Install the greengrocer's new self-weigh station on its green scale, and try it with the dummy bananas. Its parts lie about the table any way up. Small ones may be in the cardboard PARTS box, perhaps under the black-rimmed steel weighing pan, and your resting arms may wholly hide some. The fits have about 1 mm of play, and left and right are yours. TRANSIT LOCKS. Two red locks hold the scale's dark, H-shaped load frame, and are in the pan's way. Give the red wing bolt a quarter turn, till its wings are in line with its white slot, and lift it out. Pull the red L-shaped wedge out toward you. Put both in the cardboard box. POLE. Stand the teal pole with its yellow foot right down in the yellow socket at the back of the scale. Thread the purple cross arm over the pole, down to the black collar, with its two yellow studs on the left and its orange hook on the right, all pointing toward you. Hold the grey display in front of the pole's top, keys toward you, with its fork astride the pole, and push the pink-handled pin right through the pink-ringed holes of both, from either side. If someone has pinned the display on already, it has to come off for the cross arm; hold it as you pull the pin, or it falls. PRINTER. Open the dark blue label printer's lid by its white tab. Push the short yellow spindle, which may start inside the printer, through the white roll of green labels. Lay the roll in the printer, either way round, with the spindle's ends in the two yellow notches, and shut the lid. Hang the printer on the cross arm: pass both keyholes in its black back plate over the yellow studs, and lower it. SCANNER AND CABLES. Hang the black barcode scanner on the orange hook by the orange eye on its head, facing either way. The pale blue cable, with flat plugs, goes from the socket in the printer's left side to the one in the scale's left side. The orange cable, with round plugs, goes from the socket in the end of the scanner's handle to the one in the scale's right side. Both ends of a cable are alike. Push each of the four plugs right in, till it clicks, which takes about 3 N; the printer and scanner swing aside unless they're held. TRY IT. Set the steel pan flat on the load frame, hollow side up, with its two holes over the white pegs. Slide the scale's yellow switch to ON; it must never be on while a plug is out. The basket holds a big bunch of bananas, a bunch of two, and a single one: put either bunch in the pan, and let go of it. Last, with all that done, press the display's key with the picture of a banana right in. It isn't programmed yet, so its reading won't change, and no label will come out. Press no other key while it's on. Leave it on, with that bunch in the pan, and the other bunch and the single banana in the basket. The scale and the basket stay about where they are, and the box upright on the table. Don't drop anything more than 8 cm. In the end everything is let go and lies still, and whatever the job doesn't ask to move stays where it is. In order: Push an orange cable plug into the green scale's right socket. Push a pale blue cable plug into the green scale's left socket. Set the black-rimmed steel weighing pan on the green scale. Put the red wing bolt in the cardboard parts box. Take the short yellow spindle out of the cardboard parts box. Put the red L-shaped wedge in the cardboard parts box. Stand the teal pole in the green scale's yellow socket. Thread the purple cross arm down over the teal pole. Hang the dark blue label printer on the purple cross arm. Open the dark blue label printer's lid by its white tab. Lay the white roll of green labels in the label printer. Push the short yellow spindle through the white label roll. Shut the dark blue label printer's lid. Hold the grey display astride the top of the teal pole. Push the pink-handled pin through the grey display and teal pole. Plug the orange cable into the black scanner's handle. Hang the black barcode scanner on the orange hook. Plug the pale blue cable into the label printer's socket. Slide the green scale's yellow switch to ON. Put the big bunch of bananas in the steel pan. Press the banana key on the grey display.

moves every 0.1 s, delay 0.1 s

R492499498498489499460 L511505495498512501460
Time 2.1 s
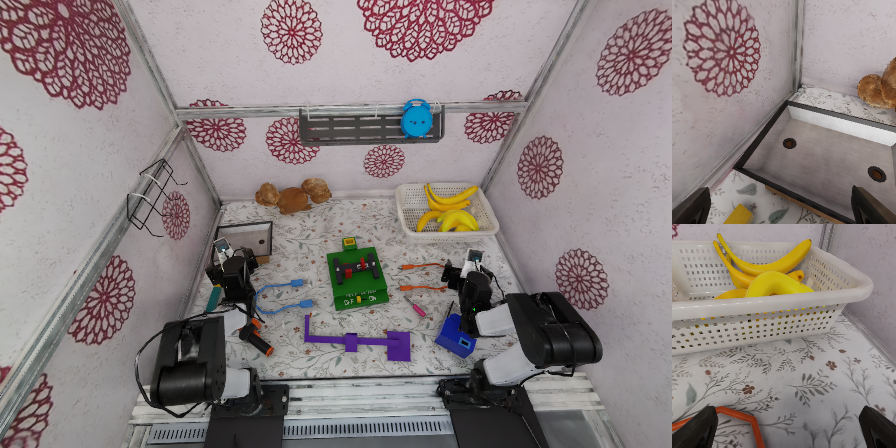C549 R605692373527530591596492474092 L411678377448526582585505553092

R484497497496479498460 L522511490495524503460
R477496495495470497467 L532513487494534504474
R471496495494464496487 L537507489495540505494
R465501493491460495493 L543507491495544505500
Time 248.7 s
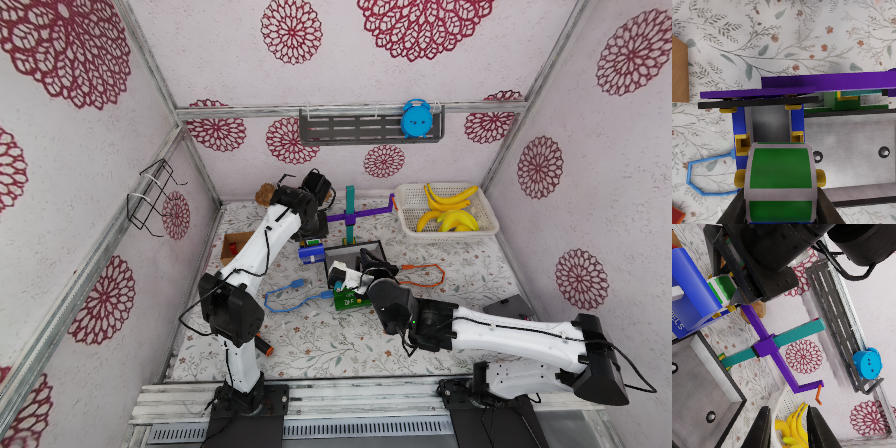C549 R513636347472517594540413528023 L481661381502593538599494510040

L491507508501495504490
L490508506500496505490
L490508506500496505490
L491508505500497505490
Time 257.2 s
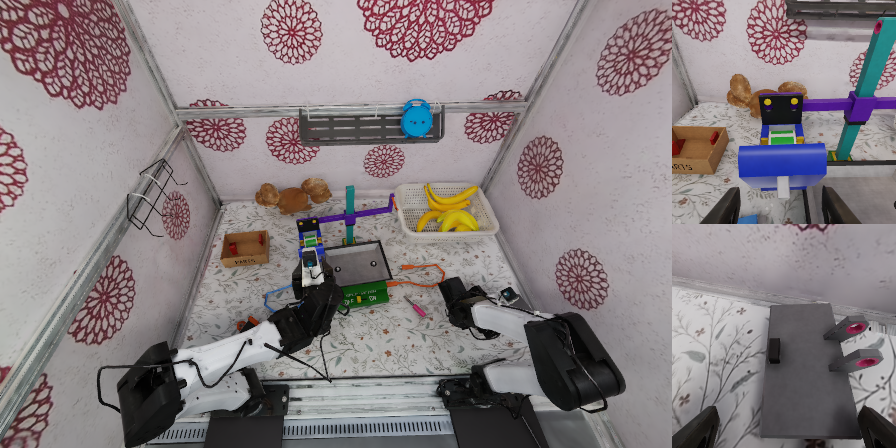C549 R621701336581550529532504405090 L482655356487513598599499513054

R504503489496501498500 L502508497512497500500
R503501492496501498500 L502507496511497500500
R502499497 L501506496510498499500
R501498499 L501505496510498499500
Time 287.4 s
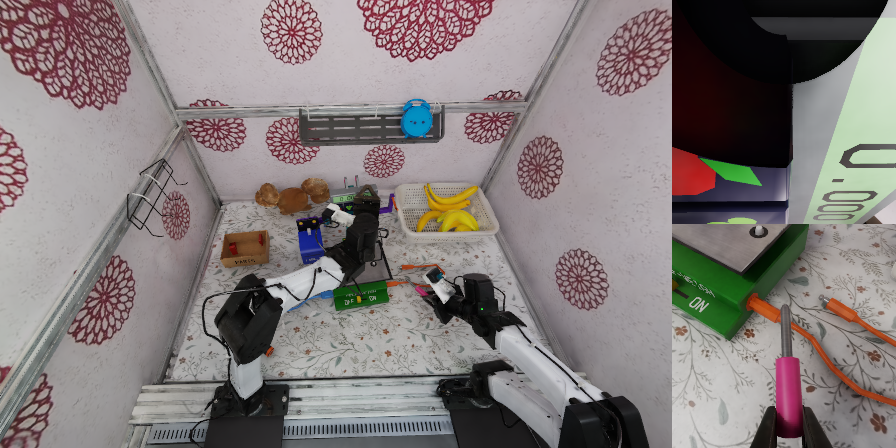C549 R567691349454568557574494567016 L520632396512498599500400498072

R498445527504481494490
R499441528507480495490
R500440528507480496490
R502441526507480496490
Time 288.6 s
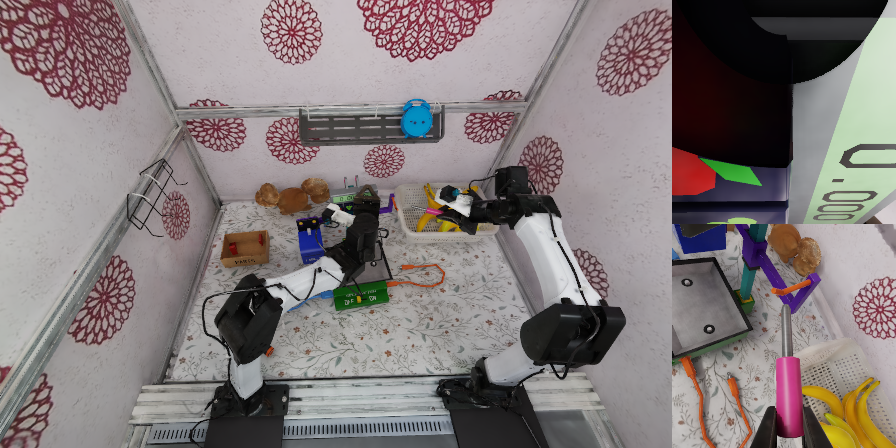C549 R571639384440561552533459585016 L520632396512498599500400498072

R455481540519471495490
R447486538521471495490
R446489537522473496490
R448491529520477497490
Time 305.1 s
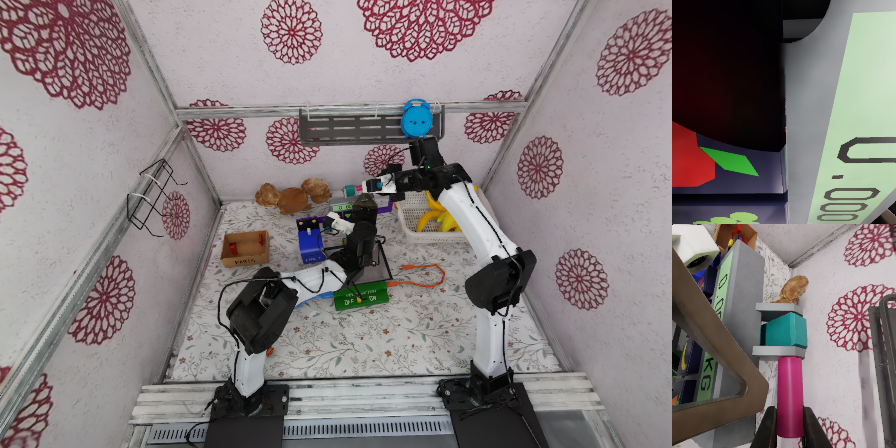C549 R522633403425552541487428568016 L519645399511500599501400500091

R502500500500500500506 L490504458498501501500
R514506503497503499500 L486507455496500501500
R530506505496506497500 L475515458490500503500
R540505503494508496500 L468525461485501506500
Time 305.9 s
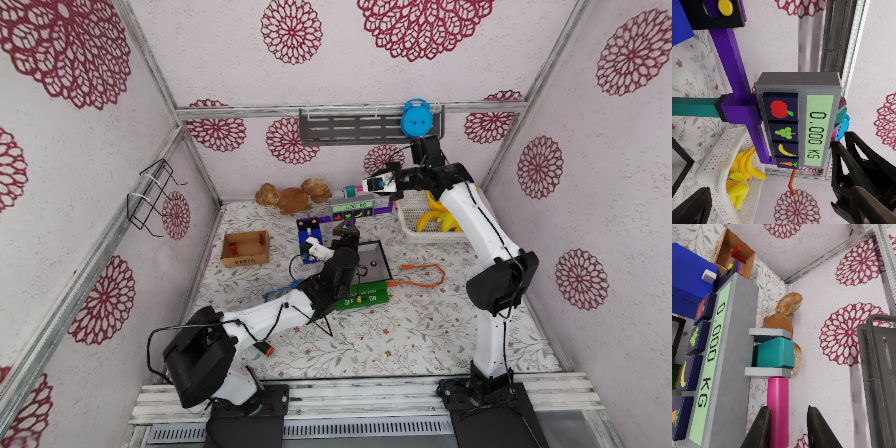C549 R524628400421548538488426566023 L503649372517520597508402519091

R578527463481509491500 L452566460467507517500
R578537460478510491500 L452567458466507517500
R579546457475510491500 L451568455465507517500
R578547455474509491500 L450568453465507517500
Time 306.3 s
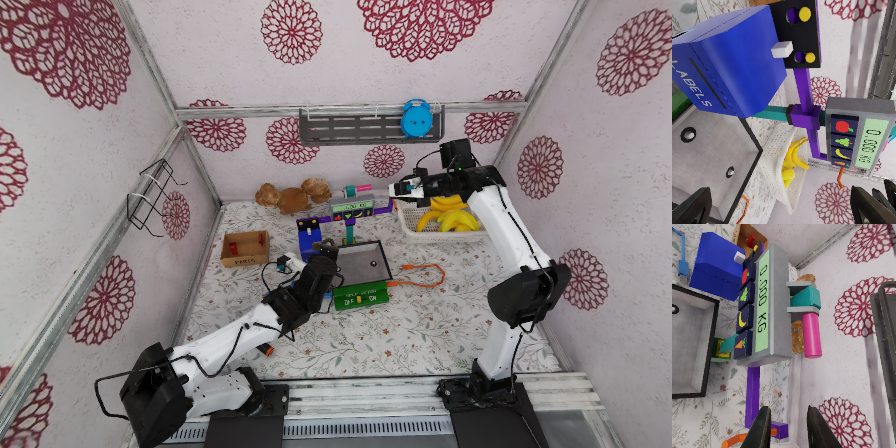C549 R542633391426556537490436576023 L488661360519545587520411542091

R573547455475509491500 L449567451465507517500
R568548454475508492500 L448565449465508517500
R555556458474507492500 L448563447465509518500
R545560463474507493500 L449561446465510518500
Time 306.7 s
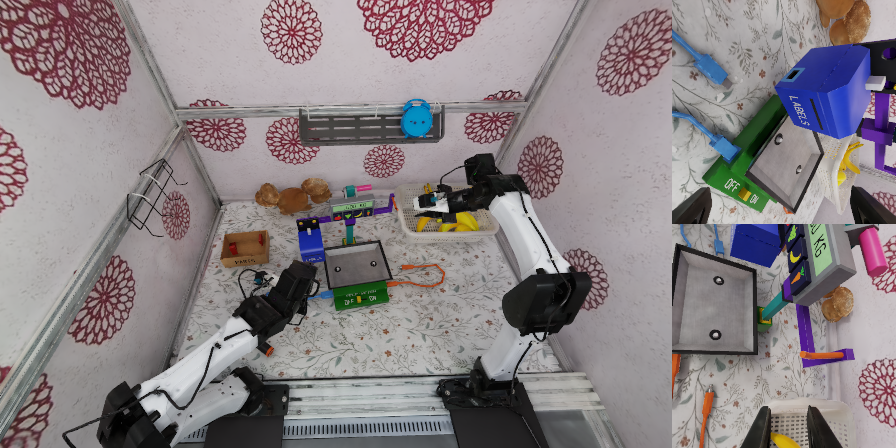C549 R559645385431565531493451587023 L472674348516569571531428562091

R531569472475507493500 L449559444464511517500
R525575480475508493500 L449558442464511516500
R522579488477509492500 L450555441464512515500
R521583495476510492500 L452553439464513514500
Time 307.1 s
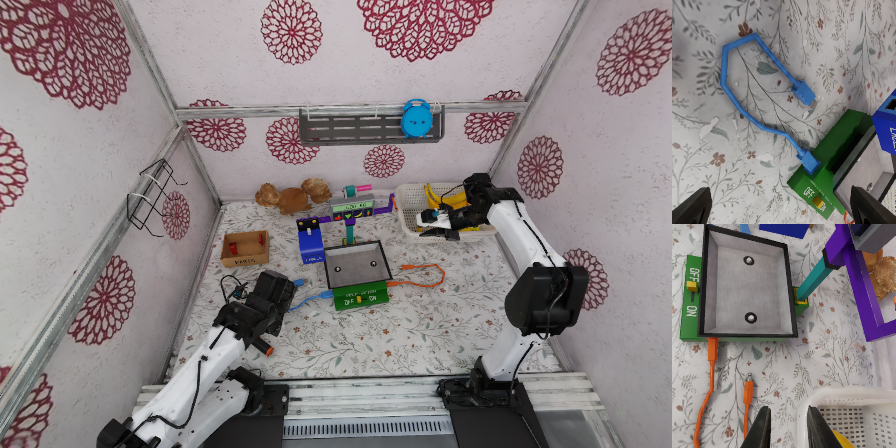C549 R562663382433571522495466594023 L455688335508587548542453578091

R520588496475510491500 L453550439464513514500
R519587496475510491500 L454547439465513513500
R519586494475511491500 L470534452473512509500
R520584493475511491500 L486521466481510505500
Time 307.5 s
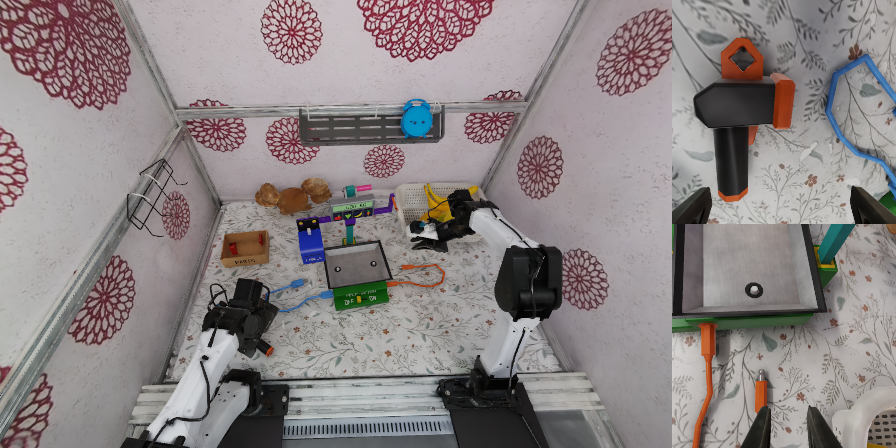C549 R561684385435575514498480598023 L442699323500597526549477584091

R521561489480509492500 L498512479487508501500
R522538484484507493500 L500509484490505500500
R523518481488506493500 L500508485491503500500
R523512480489505494500 L500508486491502500500
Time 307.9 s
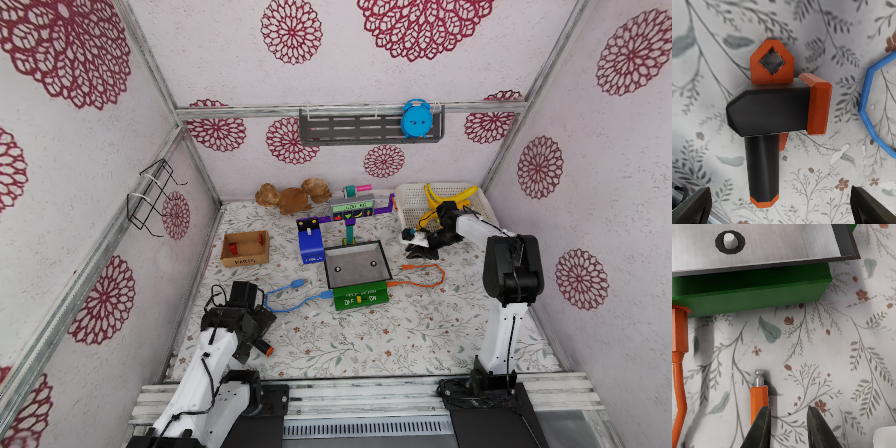C549 R560699388438578509502490599023 L440701320499598520556484582091

R523512478489504494500 L499507487492500500500
R522512477488504494500 L499506491495500500500
R519510478489503495500 L499503494
R516506481491503496500 L499500498
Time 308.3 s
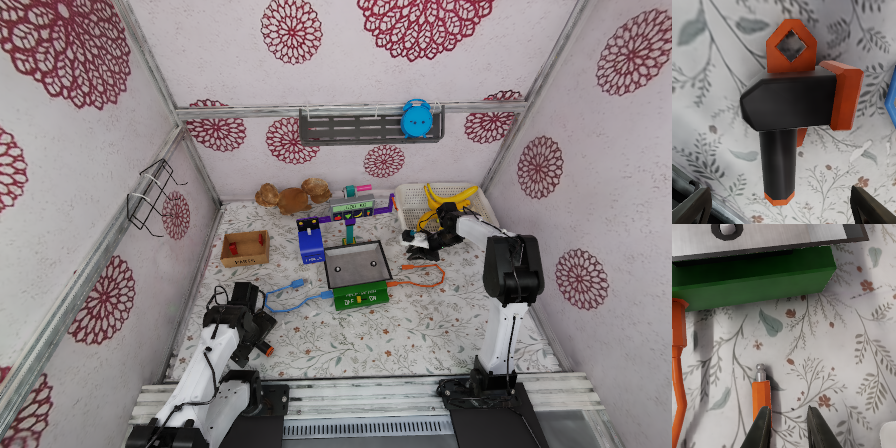C549 R562701387440580508504492600023 L440703316500599512557490582091

R510502485493501498500
R503499488495500499500
R499496493 L500499502
R499495497 L500499502
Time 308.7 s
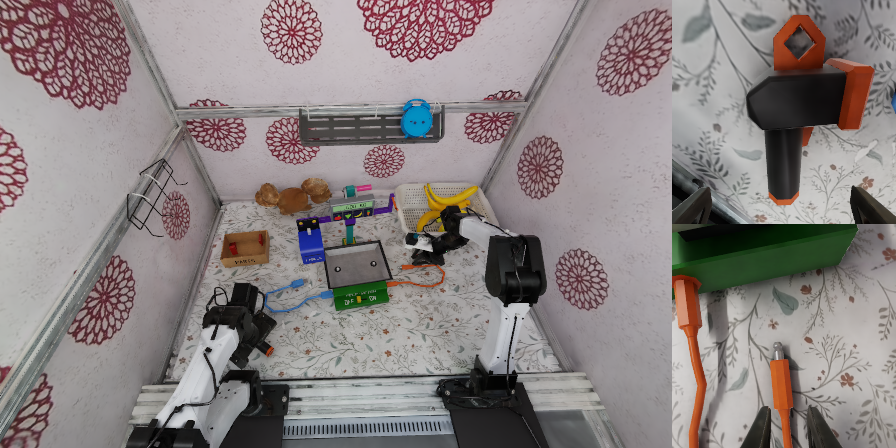C549 R565703383443582504506500600023 L440703316499599511557491582091

R498495499
R499496501
R499498502
R499499502
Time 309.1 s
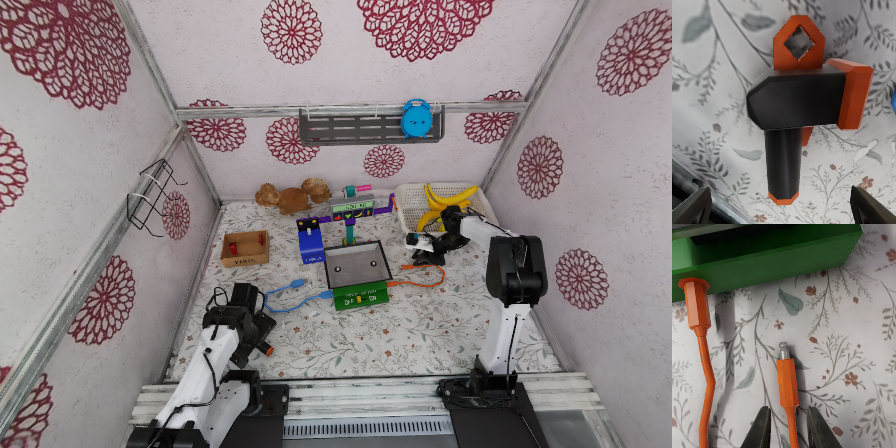C549 R565702382443582503506500600023 L440703316500599511557491582091

R499499502
R499499502
R499499502
R499499502
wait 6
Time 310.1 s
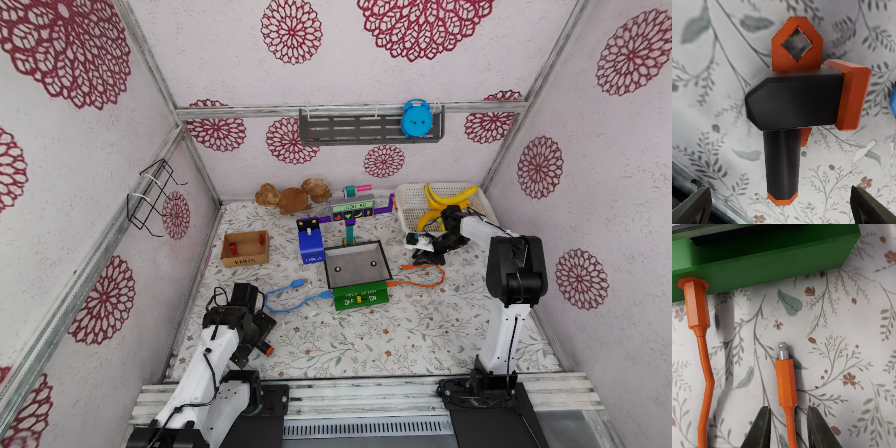C549 R565702383443582504506499600023 L440703316500599512557490582091

hold
hold
R496508500500500500519 L500510501500499500463
R493514500500501501519 L501520503499499500463
R494514500499501501510 L501521501499499500480
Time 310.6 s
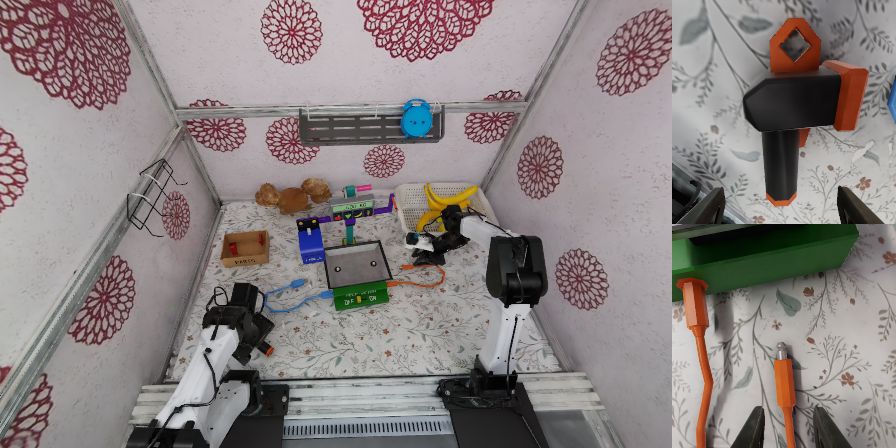C549 R565702384443582505506498600041 L440704317500599514557489582055

R493519497 L501523501
R493520497497502500500 L501521501
R493523495496502500500 L501521502
R493524494496502500500 L501519501
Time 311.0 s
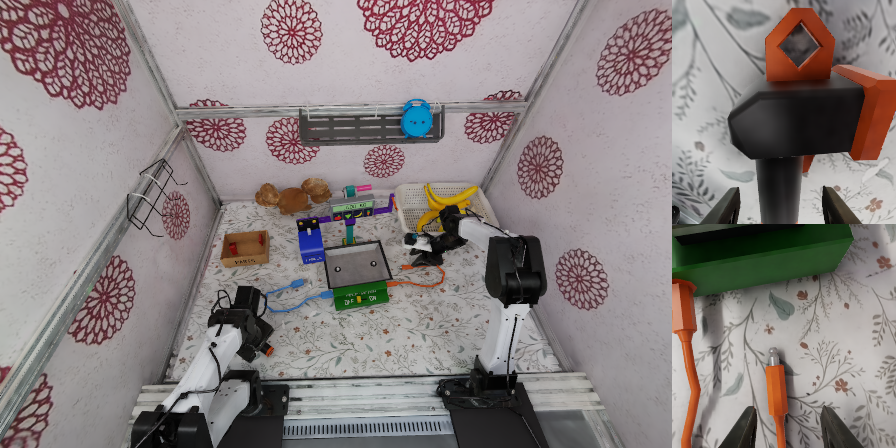C549 R564703384442581507505496600041 L440710317500599512556490582054

R494524495496502500500 L501513501
R495524495495502500500 L501508499
R495524495495502500500 L500505498
R495526494495502500500 L500505496
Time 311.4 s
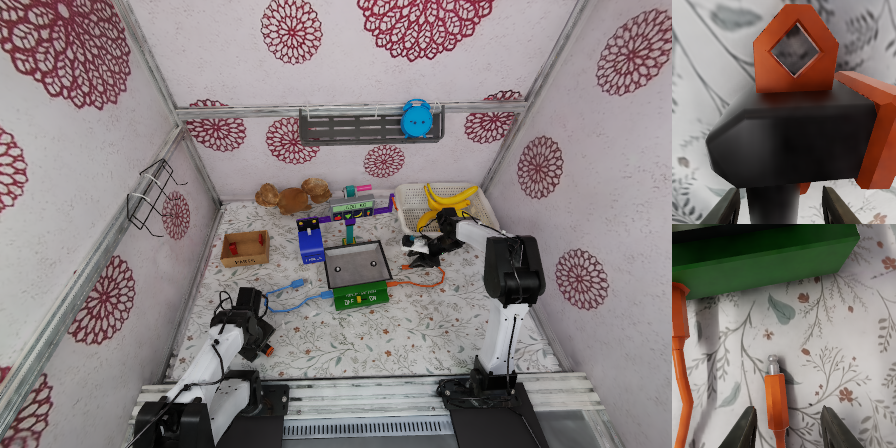C549 R562706385442581508506495600041 L440713319500599514556489582054

R495527493494502500500 L500506495
R496524493494502500500 L500506494497501500500
R497521494495502500500 L500505495
R498518493495502500500 L500503496
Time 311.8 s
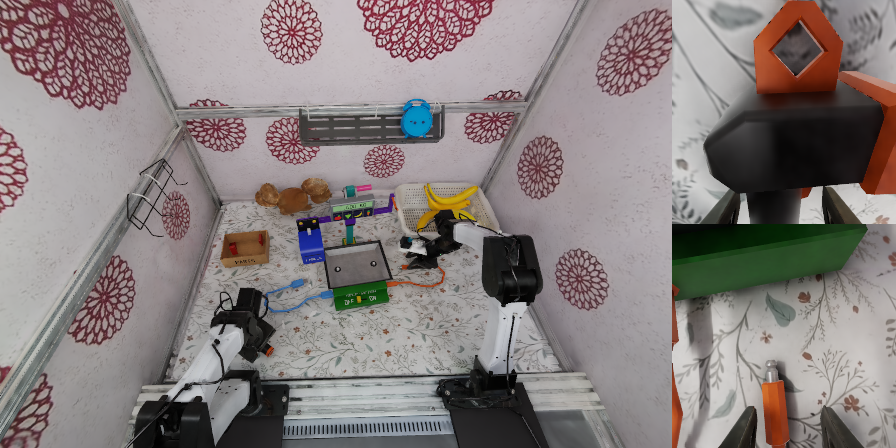C549 R561708385442581508507495600041 L440714318500599512556490583054

R499517492495501500500 L501501498
R499517492494501500500
R499516492494501500500
R499515492495501500500
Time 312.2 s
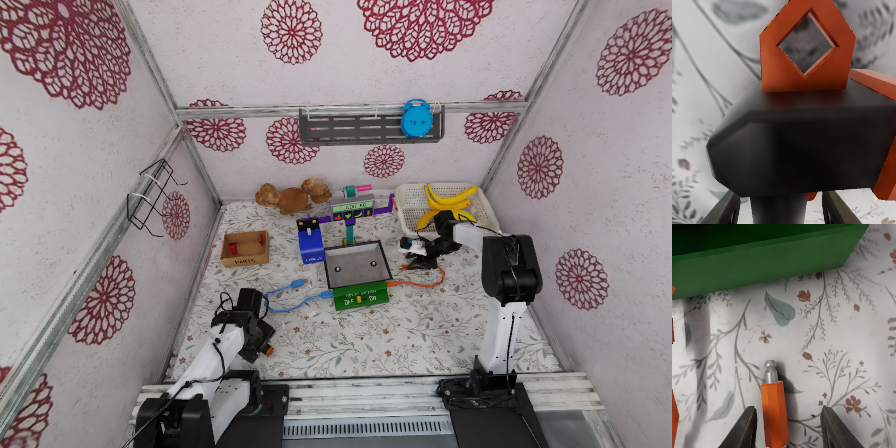C549 R561710384442581507507497600041 L440714318500599512556491583054

R499510494497501500500
R499503498
hold
R500499502
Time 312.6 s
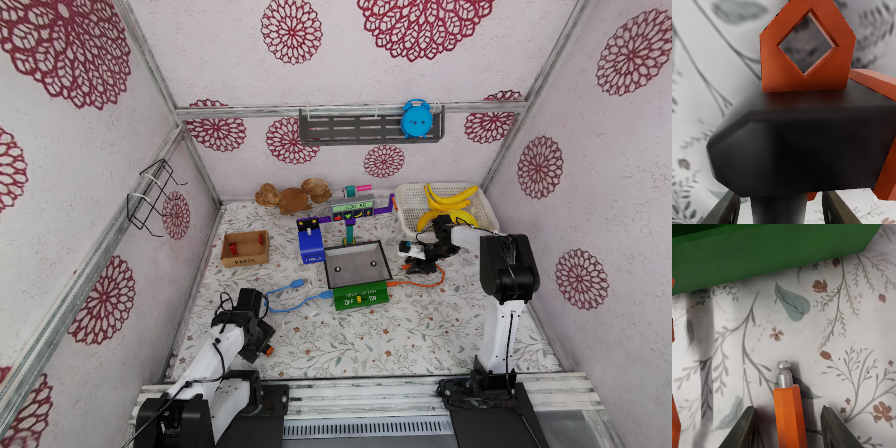C549 R561712382442581505508500600041 L440714318500599512556491583054

hold
hold
hold
R500499500500500500460 L500500499500500500460
R500499501500500500460 L500500499500500500460
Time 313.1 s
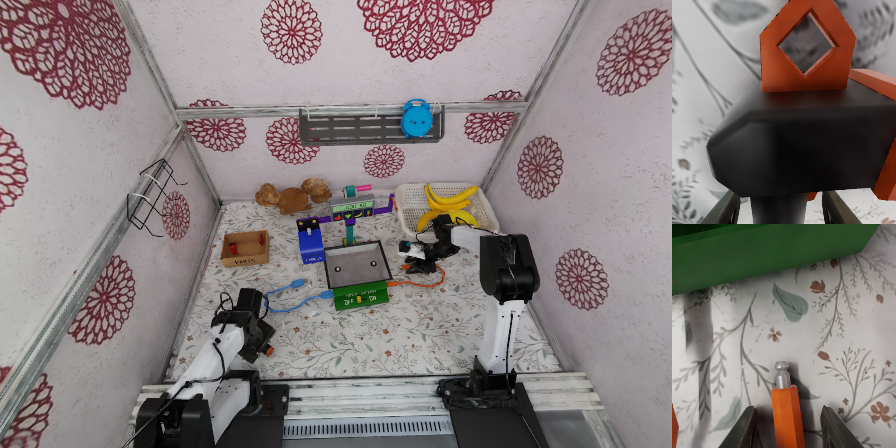C549 R561712383442581505508500600019 L440714318500599512556491583035

R500499501500500500481 L500500499500500500465
R500499501500500500485 L500500500500500500474
R500499500500500499485 L500500500500500500474
R500499501500500499485 L500500500500500500474
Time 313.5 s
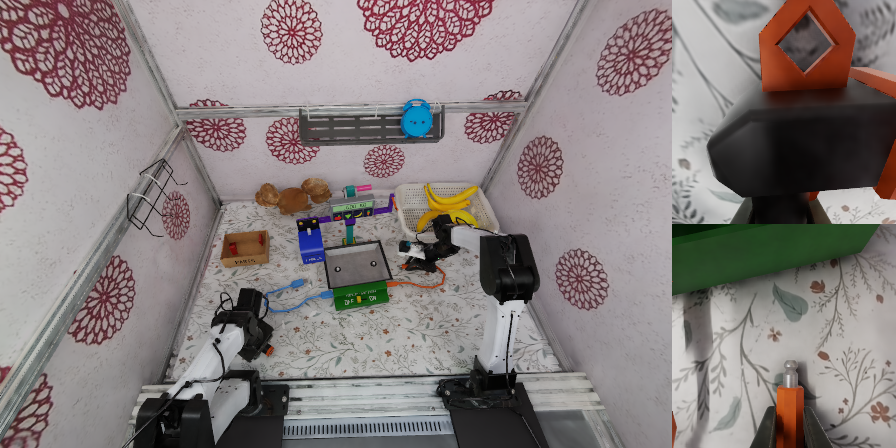C549 R561712383442581505508500600016 L440714318500599511556491583028

R502486499500501502490 L502486501
R505472498500503505490 L505471502502501501490
R510460494500508512490 L516459508506503504490
R514449491502512518490 L526453516512503506490
R521443487503516524490 L538457520517503510490
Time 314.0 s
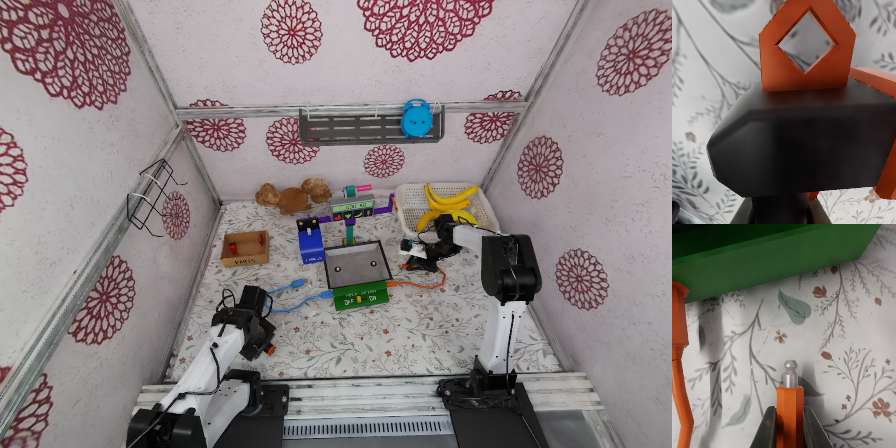C549 R563707381437577507513502599016 L446705318500599515563488577028

R522445483503518528490 L543462521520500513490
R520449483503518531490 L547462526524499515490
R518450484504518533490 L549460533529496515490
R517447486505518534490 L550459538532495515490
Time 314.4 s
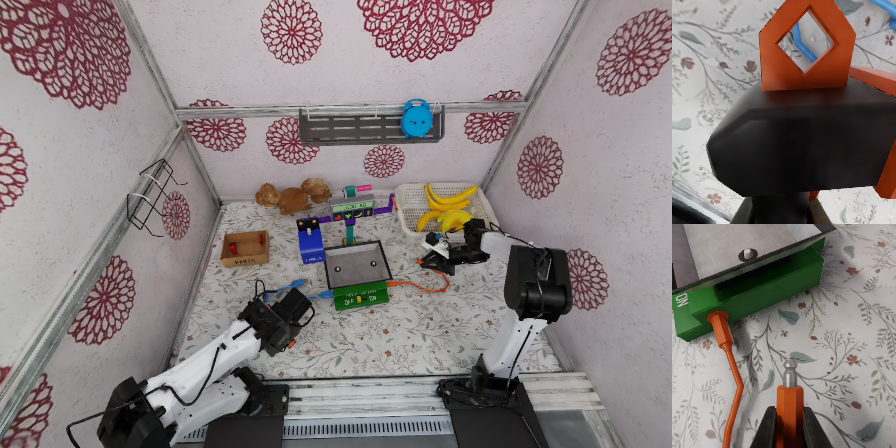C549 R571696376423561520531508595016 L462697321492595529574487566028

R518444486507519534490 L552457539534497514490
R511455492507513524490 L552455540535499513490
R504467498507506515490 L552454540535501513490
R500478503506501508490 L551458543534503514490
